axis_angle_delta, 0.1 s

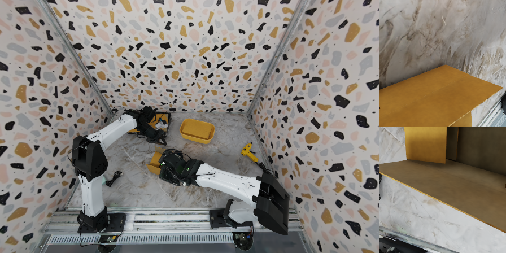R 170 16 141, 21 55 -81, -19 -79 -58, 0. L 353 29 146, -17 -62 -77, -32 -71 63, 0. Camera -62 -91 791, 64 -3 -77, -3 -100 2

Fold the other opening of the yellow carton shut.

right position: 0.1 3.2 -1.0; rotation: 0.09 -0.21 -0.97 4.3
left position: 1.2 -2.5 -1.4; rotation: 0.85 -0.22 0.47 1.8
